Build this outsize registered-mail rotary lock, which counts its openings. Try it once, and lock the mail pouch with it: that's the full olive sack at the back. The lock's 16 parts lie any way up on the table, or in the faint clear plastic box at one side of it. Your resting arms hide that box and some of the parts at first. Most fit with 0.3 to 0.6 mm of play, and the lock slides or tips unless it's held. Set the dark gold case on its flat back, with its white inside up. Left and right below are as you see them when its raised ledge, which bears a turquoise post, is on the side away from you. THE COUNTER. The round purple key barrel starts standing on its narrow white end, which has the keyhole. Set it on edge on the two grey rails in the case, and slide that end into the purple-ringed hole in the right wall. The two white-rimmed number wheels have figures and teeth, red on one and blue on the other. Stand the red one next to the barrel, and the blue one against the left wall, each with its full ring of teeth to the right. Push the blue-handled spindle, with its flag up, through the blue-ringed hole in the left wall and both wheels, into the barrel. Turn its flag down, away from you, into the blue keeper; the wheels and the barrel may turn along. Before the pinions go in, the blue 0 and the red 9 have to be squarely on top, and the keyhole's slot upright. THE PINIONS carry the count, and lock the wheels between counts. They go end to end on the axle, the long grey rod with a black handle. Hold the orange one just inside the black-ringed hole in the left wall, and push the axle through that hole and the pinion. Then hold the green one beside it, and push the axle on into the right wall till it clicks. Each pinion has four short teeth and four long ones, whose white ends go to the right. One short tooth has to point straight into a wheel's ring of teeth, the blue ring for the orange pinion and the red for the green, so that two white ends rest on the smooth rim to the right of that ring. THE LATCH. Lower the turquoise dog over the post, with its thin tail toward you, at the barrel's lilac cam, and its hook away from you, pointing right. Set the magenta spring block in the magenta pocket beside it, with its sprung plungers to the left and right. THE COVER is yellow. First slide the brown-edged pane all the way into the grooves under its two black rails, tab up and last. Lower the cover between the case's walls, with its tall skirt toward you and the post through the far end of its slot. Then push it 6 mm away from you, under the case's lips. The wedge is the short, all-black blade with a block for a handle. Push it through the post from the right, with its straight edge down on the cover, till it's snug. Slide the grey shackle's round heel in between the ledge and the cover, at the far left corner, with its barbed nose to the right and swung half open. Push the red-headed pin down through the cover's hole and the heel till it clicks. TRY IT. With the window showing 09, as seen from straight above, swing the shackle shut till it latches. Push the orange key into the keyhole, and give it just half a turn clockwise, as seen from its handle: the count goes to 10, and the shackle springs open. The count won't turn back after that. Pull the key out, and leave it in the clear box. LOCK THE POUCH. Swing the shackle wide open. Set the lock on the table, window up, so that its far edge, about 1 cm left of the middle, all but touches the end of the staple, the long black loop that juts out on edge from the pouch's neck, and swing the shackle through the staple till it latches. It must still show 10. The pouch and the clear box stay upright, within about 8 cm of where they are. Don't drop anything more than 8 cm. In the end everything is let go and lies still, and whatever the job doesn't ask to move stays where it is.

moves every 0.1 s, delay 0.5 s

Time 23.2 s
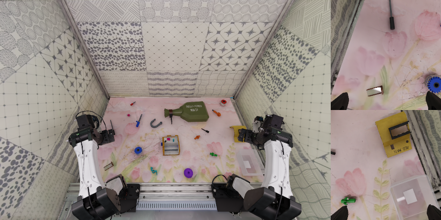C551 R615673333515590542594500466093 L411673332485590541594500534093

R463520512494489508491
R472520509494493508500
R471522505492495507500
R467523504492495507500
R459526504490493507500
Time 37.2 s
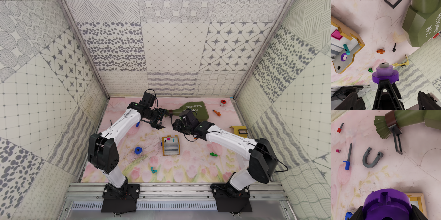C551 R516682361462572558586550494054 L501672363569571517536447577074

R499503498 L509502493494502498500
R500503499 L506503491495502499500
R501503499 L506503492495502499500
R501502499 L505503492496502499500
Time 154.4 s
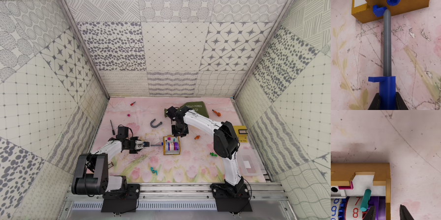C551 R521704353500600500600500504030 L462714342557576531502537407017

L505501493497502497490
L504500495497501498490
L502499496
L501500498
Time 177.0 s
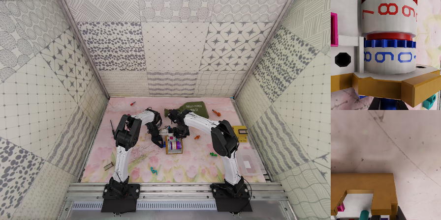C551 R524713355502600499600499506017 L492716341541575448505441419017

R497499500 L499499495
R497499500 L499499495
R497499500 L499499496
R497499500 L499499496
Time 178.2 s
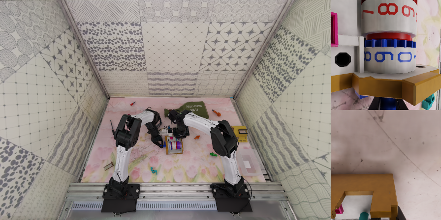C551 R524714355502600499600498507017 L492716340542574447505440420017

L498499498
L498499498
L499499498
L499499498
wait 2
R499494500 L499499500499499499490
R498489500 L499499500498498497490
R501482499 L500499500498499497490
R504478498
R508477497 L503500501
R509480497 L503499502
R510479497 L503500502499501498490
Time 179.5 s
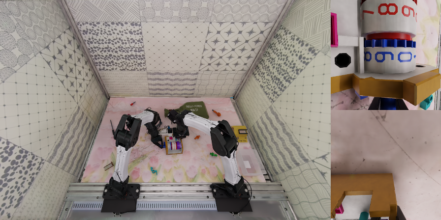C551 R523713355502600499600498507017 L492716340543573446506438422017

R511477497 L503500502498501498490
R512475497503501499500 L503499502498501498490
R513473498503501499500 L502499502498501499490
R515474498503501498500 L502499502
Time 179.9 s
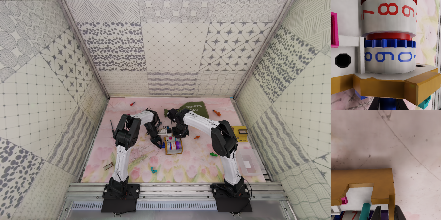C551 R522710354501600497600499507017 L491716339543572445507437423017

R518477498502501497500 L502499502498501500490
R520482498502501495500 L502499502
R519485498502501495500 L502499502496501499490
R519486500502502495500 L502500502494501499490
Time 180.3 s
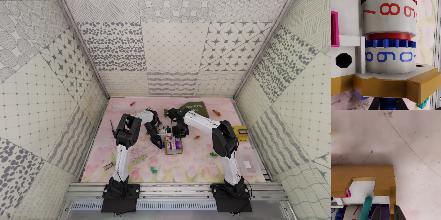C551 R521708353498600497600502508017 L491716339544569443506434425017

R518486500502502496500 L501499502491501498490
R517487500502501496500 L501499502491500498490
R517487501503501496500 L501500501494500499490
R515489501503501496500 L502501500496500499490
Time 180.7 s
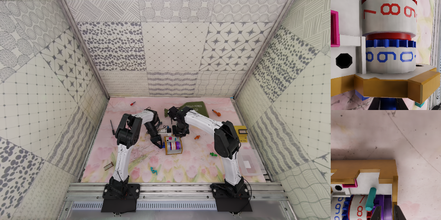C551 R521705353498600497600503508017 L491715339544568441506432427017

R512494501502501496500 L502502500
R510501500500501496500 L501502500
R507505500499501497500 L501503500
R504505501 L501503500
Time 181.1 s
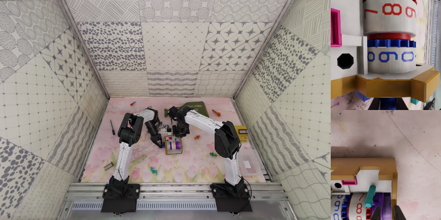C551 R522703352498600498600502508017 L491715340544562435505426433017

R502505500 L501503500
R501505500 L501503500
R500504499 L501503500
R500503500 L501503500
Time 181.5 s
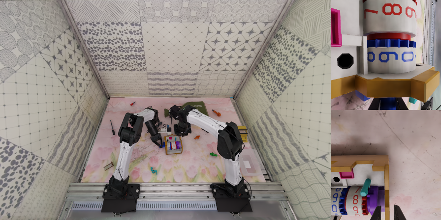C551 R524700352500600500600500507017 L491715340544561434504425434017

R499503500 L501503500
R499503500 L500503500
R499503500 L500503500
R499503500 L500503500
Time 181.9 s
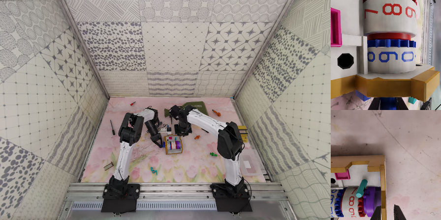C551 R525701352501600500600499507017 L491714340545560434505424435017

R499503500 L500503500
R499503500 L500503500
R499503500 L500503500
R499502500 L500503500
L500503500
L501503500
L500503500
R497488498503492502540 L500502499500500499490
R494476497505485504540 L500501498500499498490
R492471495508478506530 L500502498
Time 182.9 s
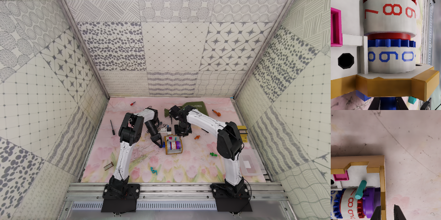C551 R525702352502600499600498507017 L491715340545560433504424435017

R491466495510475507511 L500503498502499498490
R488465493512473508506 L500503498
R486469493513472508500 L500503498
R486476492513472507500 L499503498503501501490
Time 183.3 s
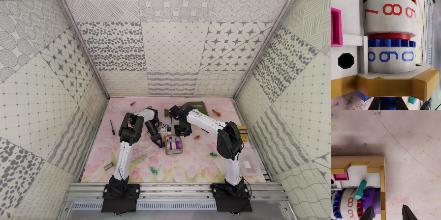C551 R525702352502600499599498511056 L491715340545560433504424435017

R486479493514472507500 L499503498503502501490
R484481495515472507500 L499503498503502501490
R483480496516472508500 L499503498503502501490
R482481497517472508500 L499503498503502501490
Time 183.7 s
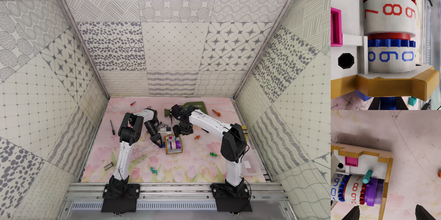C551 R524695351496600506594502533066 L491715340548558434504423436017

R482482498517473508500 L499503498503502501490
R482483498517473507500 L499503498503502501490
R481484498518473507500 L499503498503502501490
R481486497519473507500 L499503498503502501490
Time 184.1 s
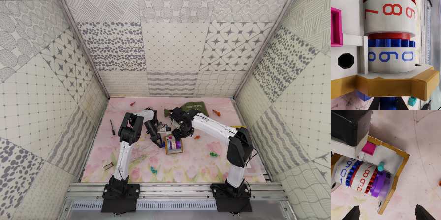C551 R522694347491599511584502554066 L491715340548558434504423436017

R480486497519473507500 L499503498503502501490
R479487498520474507500 L499503498503502501490
R478487500520474508500 L499503498503502501490
R479489500521474508500 L499503498503502501490
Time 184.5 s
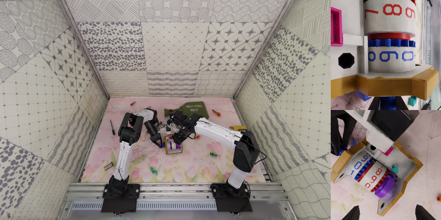C551 R519694344482597518565498576066 L491715340548558434504423436017

R478489500521475508500 L499503498503502501490
R477490500522475508500 L499503498503502501490
R476491500522475508500 L499503498503502501490
R477494501523475508500 L499503498503502501490
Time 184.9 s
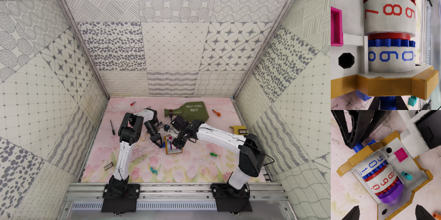C551 R516697341475594523544490589066 L491715340548558434504423436017

R477494502523476508500 L499503498503502501490
R479489504519482508500 L499503498503502501490
R480486507517486509500 L499502498503502501490
R481485508515489509500 L499502498503502501490
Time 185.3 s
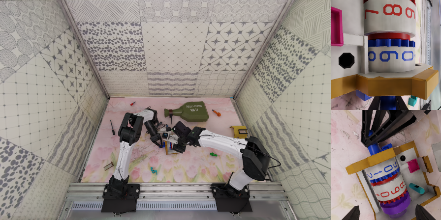C551 R513701338468590528521478595066 L491715340548558434504423436017

R484488506513491508500 L499502498503502501490
R485488504511492508500 L499502498503502501490
R485488504511493508500 L499502498503501501490
R486489504510493507500 L499502499503501501490
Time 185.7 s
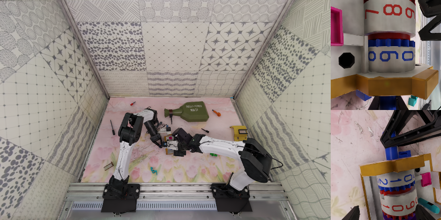C551 R511706337461586532503466594066 L491715340548558434504423436017

R486490503509493506500 L499501499503501501490
R487490503509494506500 L499501499502501501490
R488490503507495506500 L499501499502501501490
R489489502506497505500 L499501499502501501490
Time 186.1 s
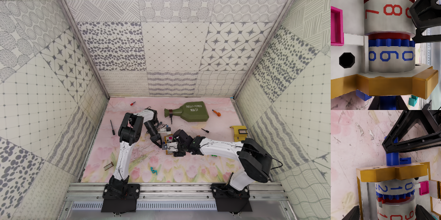C551 R510709337457583535497460592066 L491715339548558434503424436017

R489488502505498505500 L499501499502501501490
R489488502504498505500 L499501499502501501490
R490488502504498505500 L499501499502501502490
R490489502504498505500 L499500499502501502490
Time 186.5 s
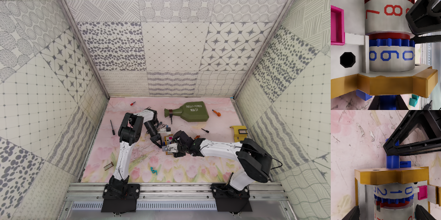C551 R510710338455581537493456590066 L491715339548558434503424435017

R491490501503499504500 L499500499502501501490
R494492500502499503500 L499500499502501501490
R497494500
R499495501
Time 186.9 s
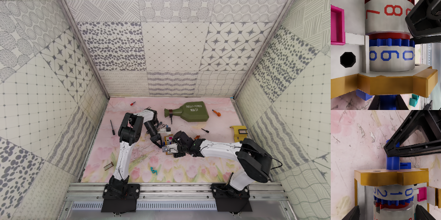C551 R509709338454580537493455589066 L491715339548558434503424435018

R500495501 L499500499502501501490
R500496501 L499500499502501501490
R500497501 L499500499502501501490
L499500499502501502490
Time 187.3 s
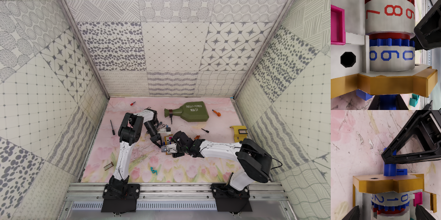C551 R507708338451578538493453588066 L491715339548558434503424435018

L499500499502501502490
L499500499502501502490
R501502501502501500500 L499500499502501502490
R502504502503501499500 L499500499502501502490
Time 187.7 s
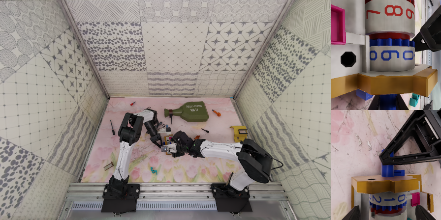C551 R507707338450578539493452587066 L491715339548558434503424435018

R503507505503501499500 L499500499502501502490
R504509506502501499500 L499500499502501502490
R503510506 L499500499502501502490
R502512505 L499500499502502502490
R503515506 L499500499502502502490
R504517506500502497500 L499500499502501502490
R505520505499502497500 L499500499502502502490
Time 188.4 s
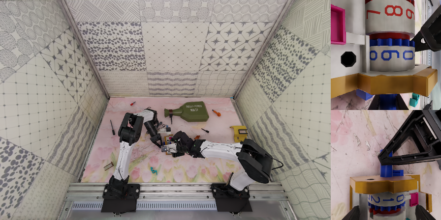C551 R507707338450577540493450586066 L491715339548558434503424435018

R504520505499501497500 L499500499502502502490
R504517504499501497500 L499500499502502502490
R504515503499501497500 L499500499502502501490
R504513502499501497500 L499500499502502501490
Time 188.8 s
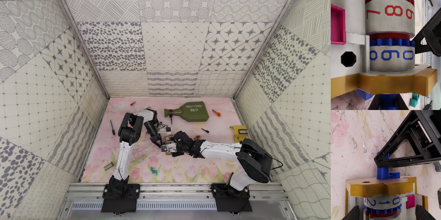C551 R506707340449575542494448585066 L491715339548558434503424436018

R504513501499501497500 L499500499502502502490
R505513501499501497500 L499500499502502502490
R505513501498501497500 L499500499502502502490
R505512501498501497500 L499500499502502501490
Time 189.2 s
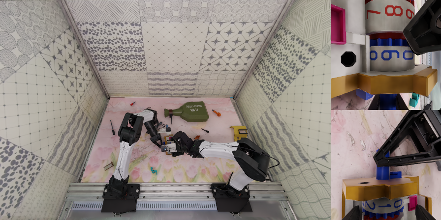C551 R506709341449575542494448585066 L491715339548558434503424436018

R504507501 L499500499502502501490
R502503500 L499500499502502501490
L499500499502502502490
L499500499502502501490
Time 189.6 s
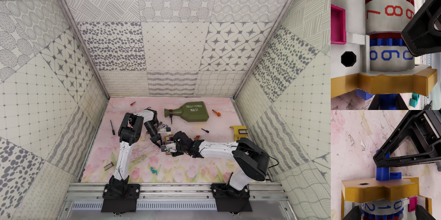C551 R506711341450576542493449585066 L491715339548558434503424436018

R501501499500500500479 L499500499502502501490
R501501499500500500479 L499500499502502501490
R500500500500500500489 L499500499502502501490
R500499500500500500494 L499500499502502501490
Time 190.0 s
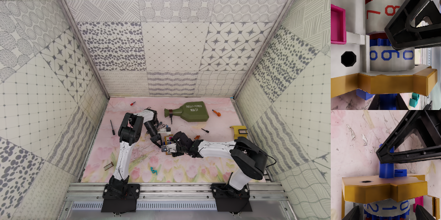C551 R507712341451577541493449586066 L492715339548558434503424436018

R500500500500500500494 L499500499502502501490
R500499500500500500494 L499500499502502501490
R500500500500500500504 L499500499502502501490
L499500499502502501490
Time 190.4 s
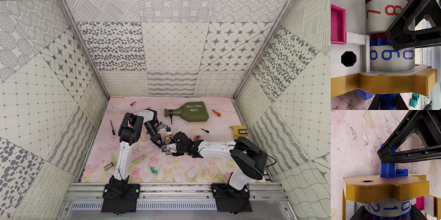C551 R507712341451577541493450586053 L492715339548558434503424436018

L499500499502502501490
L499500499502502501490
R499500499504500500500 L499500499502502501490
R499500498507500500500 L499500499502502501490
R499500498511500501500 L499500499502502501490
R500500500513501501500 L499500499502502501490
R500500500509501501500 L499500499502502501490
R500500500505501500500 L499500499502502501490
L499500499502502501490
L498500499502502501490
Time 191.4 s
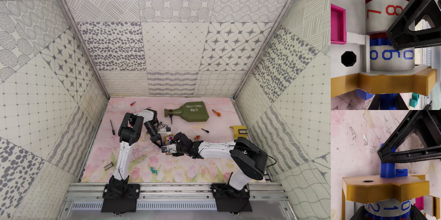C551 R507713341451574545493445583053 L492715339548558434504424436018

L499500499502502501490
R500500500501500500515 L499500499502502501490
R500500500501500500515 L499500499502502501490
R500499500501500500510 L499500499502502501490
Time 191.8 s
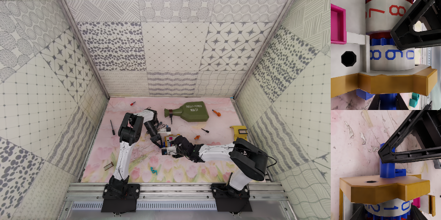C551 R507713341450571550494440580053 L492715339548558434504424436018

R498498500 L499500499502502501490
R497498500 L498500499502502501490
R497498499 L498500499502502501490
R497498499 L498500499502502501490
